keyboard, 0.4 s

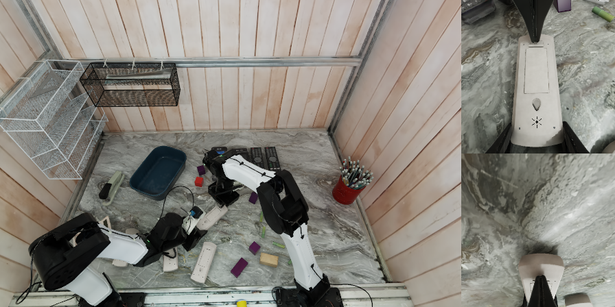R -43 849 455, -13 99 -11, 70 1 -71, 0. L -121 876 378, 58 61 54, 68 0 -73, 48. Camera 891, -1 77 64, 100 1 0

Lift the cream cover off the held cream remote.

L> x13
